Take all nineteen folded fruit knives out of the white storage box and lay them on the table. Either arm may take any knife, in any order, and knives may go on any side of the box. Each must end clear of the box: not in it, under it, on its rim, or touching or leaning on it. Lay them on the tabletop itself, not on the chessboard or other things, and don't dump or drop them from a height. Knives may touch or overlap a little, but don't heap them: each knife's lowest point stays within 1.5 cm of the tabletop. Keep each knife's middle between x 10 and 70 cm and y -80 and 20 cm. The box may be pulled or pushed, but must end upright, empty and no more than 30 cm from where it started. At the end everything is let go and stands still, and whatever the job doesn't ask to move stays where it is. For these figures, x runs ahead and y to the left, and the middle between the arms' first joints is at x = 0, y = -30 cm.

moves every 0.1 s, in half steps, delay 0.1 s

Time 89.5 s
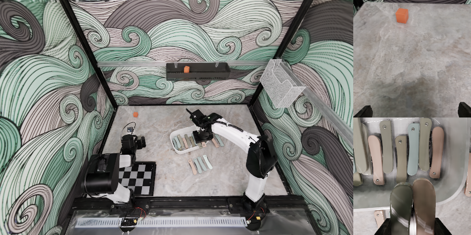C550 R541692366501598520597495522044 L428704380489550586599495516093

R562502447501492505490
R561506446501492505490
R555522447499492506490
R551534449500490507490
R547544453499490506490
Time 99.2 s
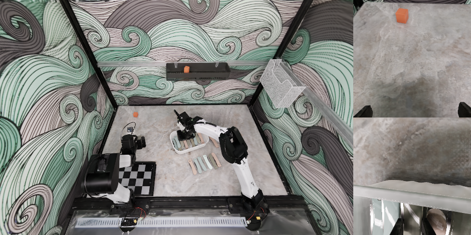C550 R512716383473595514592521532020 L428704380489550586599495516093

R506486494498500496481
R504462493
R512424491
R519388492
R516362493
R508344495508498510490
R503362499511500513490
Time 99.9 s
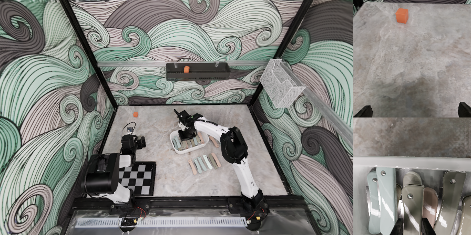C550 R516711379481598508594516531020 L428704380489550586599495516093

R499382506512500514490
R494406510512500514490
R488420512512500514490
R486424515514500515490
R484424516516500516490
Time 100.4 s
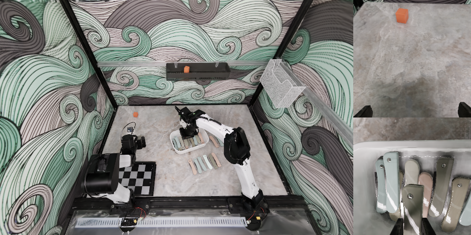C550 R518704378482598506594515530020 L428704380489550586599495516093

R485428517516500516490
R487440513512500514490
R489464510508498510490
R492494505
R494514499
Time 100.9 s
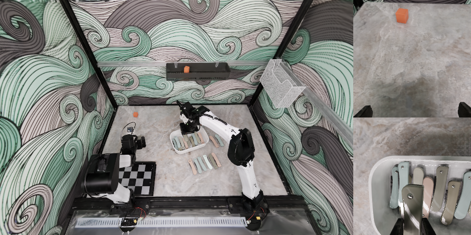C550 R517694380476596514593519531020 L428704380489550586599495516093

R497516498
R497516498
R499516497
R499518497
R501518498
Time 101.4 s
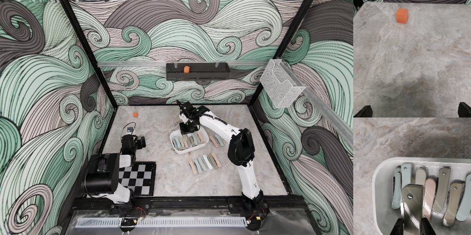C550 R516693380474595515593520532020 L428704380489550586599495516093

R502518497
R502518497
R502516497
R502510497
R501504498
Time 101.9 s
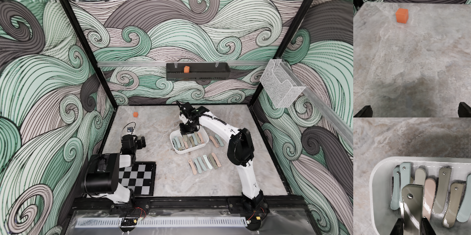C550 R516695380475596514593520532020 L428704380489550586599495516093

hold
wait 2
R502498469500502496490
R506498440502502489490
R509492442503504490490
R499464436510504492490
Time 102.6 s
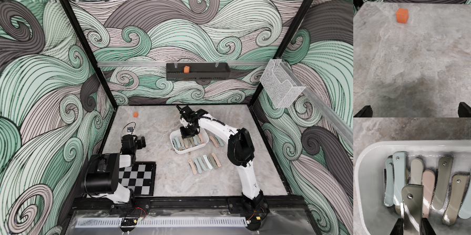C550 R518701375480598508593517531020 L428704380489550586599495516093

R498448438516506496490
R506452429517508491490
R508460421513508489490
R507464422514510488490
R511470423513512487490
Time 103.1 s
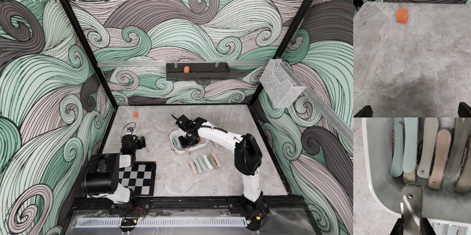C550 R518698358487599510594509533020 L428704380489550586599495516093

R516480423513512487490
R519486422514512485490
R520492424514512485490
R518512436513512489490
R517530449512512496490
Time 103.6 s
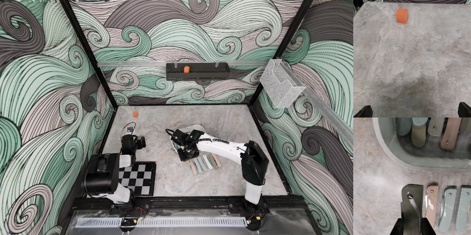C550 R518700341497599513594499533020 L428704380489550586599495516093

R514532469510512499490
R505538487512510503490
R493542500515508507490
R491546507515506507490
R491544511513506505490
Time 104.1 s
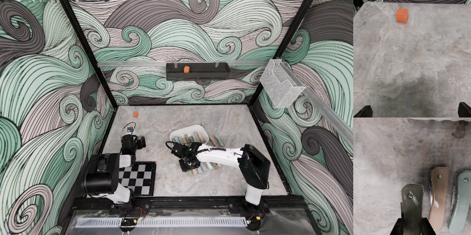C550 R522712332501599513595495530020 L428704380489550586599495516093

R490536513511506504490
R493530512510504503490
R497514510509504501514
R497502510509504501509
R501502505505504499507
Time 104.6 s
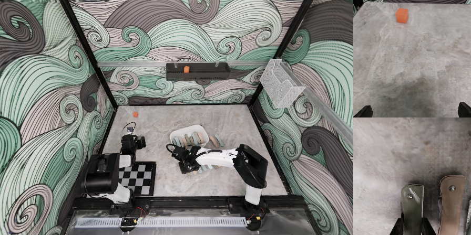C550 R520718333498599515596497529025 L428704380489550586599495516093

R504500505507504497500
R508498502505504496500
R508494502505504496500
R508464502505502496500
R507434504
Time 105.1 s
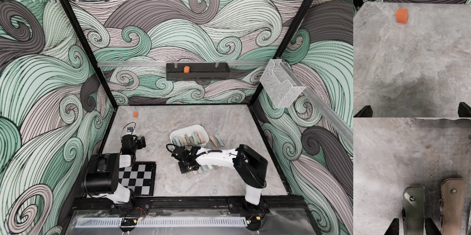C550 R520718334497599516596498529029 L428704380489550586599495516093

R500392523504502500504
R493358543506500506500
R492356575507498511500
R502374597505496510500
R508416596502494508500
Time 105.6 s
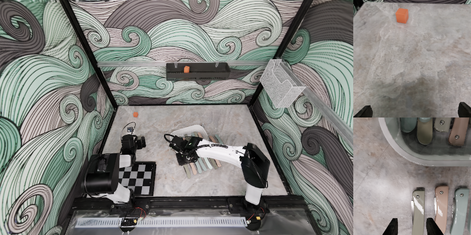C550 R516701342493598520596501528031 L428704380489550586599495516093

R504454582500492504500
R501486561496490500500
R500496535494490499500
R497488533496492502500
R497480533500494504500
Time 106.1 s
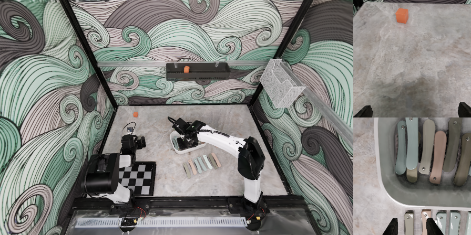C550 R516694358490598520596504529031 L428704380489550586599495516093

R493478538501496505500
R496484535501496505500
R498486527
R499486521
R497484521
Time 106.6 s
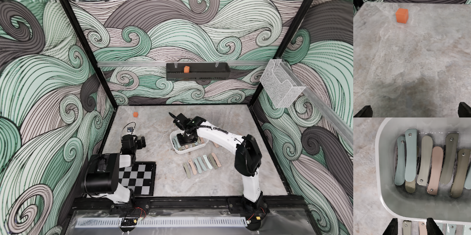C550 R515693364488597520595506531031 L428704380489550586599495516093

R497484521
R498486522500498504500
R500488519
R502488513
R499486509
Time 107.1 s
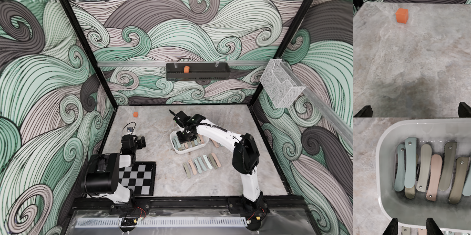C550 R515693367487597520595507531031 L428704380489550586599495516093

R497486505
R500486504
R500488504
R500490504
R501494503
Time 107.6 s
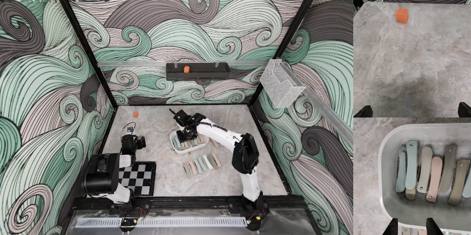C550 R515692368485597520594508532031 L428704380489550586599495516093

hold
hold
hold
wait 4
R492518514
R484536527498500499500
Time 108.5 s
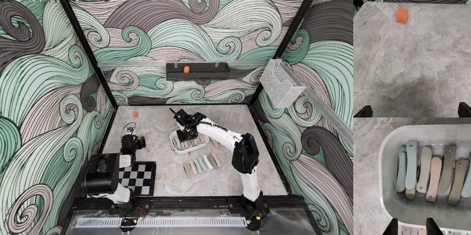C550 R515691368485597520594508532031 L428704380489550586599495516093

R474558540497502498500
R468570549
R471558541497502501500
R474556536
R475556534
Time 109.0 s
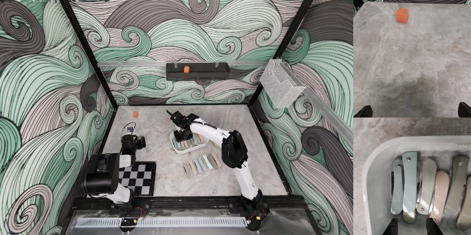C550 R511704374489598516595506531031 L428704380489550586599495516093

R481558528
R485560521
R489550514
R494544506
R496532502
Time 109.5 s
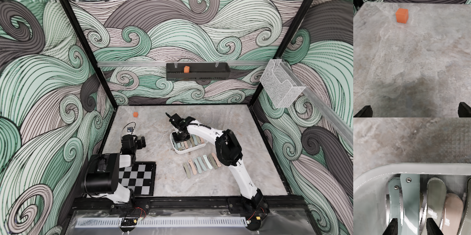C550 R508713378487598517595507530031 L428704380489550586599495516093

R498524499
R498518499
R501516498
R502516497
R503516495
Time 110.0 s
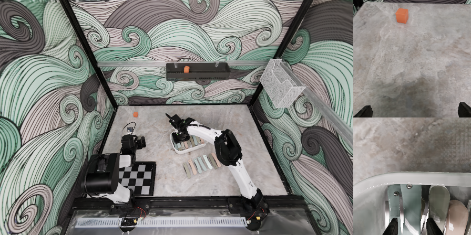C550 R507715379486597518595508531031 L428704380489550586599495516093

R503514495
R502510497
R502506497498500499469
R504506498499500497469
R505504496498500496479
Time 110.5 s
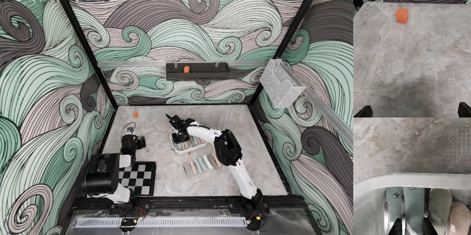C550 R507716379486597518595508531023 L428704380489550586599495516093

R505504496498500496479
R505484496499500497479
R505464496
R517428494
R528394496
R543372484
R553354474506500506490
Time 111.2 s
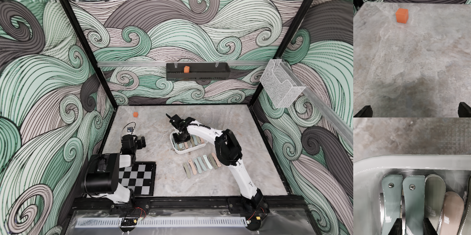C550 R510714377490598514595506531023 L428704380489550586599495516093

R553352462508500507490
R548368454508498507490
R531412465504498505490
R519448476
R507468488
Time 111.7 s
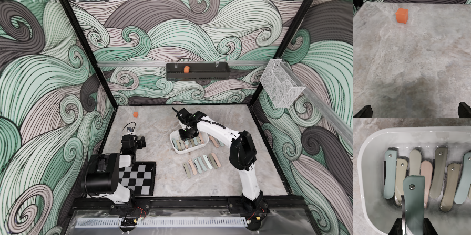C550 R518696372488598517595507531023 L428704380489550586599495516093

R505470491
R503468495
R503468495
R501466498
R500468500504500505490
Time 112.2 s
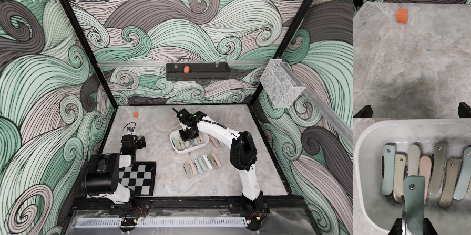C550 R519696371489598515595506531023 L428704380489550586599495516093

R499474502505500503490
R498482503
R497492505
R497496505
R497498505
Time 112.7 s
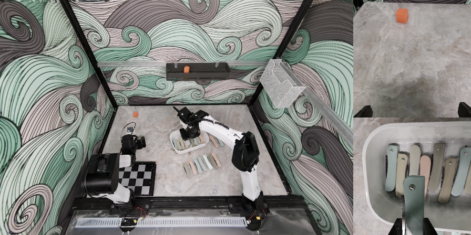C550 R520692370487598516595507531023 L428704380489550586599495516093

R498500503
hold
hold
hold
R500504500
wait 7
R494504471
R488504442500502496490
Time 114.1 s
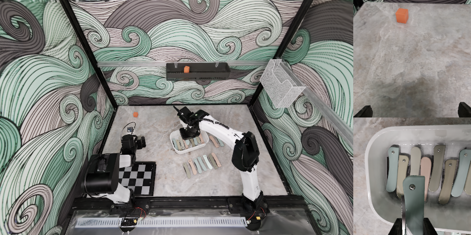C550 R519692371487598517595508531023 L428704380489550586599495516093

R494502445
R486492433503504495490
R488488430505506496490
R494492424504508493490
R490498415504508493490
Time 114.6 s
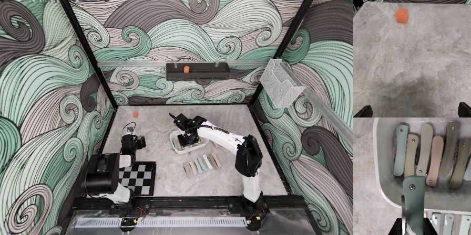C550 R517692358490598516595504532023 L428704380489550586599495516093

R490502415504510493490
R496506418505510491490
R496520425505510491490
R497532431507512492490
R499540436507512492490
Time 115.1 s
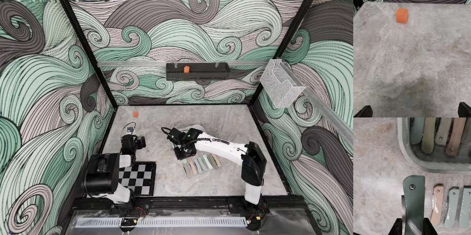C550 R513693342494598517594500533023 L428704380489550586599495516093

R499554448506512494490
R498562461505510499490
R499556478506510501490
R500562488506508501490
R493566496508506502490
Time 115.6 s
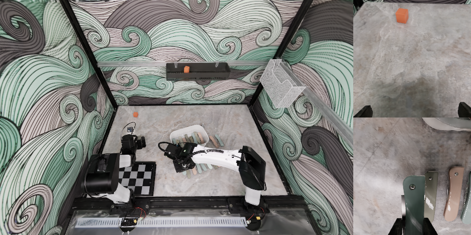C550 R513705330500599517595495531023 L428704380489550586599495516093

R497572498506504501490
R498574499504504500490
R499564502504504498490
R501554503504504498490
R502538501504504498514
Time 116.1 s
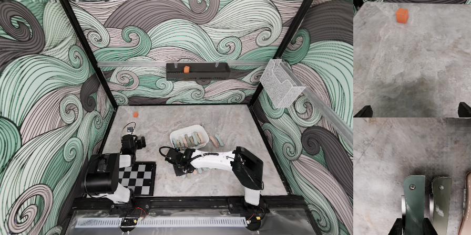C550 R513715330498598518596497529023 L428704380489550586599495516093

R507528500503504495509
R508522498501502494508
R512522496501502494500
R512518496502502492500
R512516496501502491500
